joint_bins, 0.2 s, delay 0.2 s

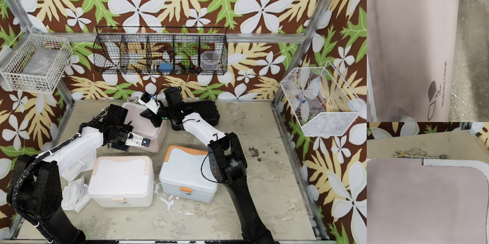R joints 29 139 119 -10 -41 -22, 500 119 167, 23 90 -38, 97 -24 2, 0. L joints -19 100 74 -35 1 86, 407 166 113, 44 -17 -88, -85 23 -47, 0. Camera -106 -59 876, 63 0 -78, 0 -100 0

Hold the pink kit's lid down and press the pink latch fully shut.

128 128 129 127 128 129 0 128 128 128 127 128 128 0
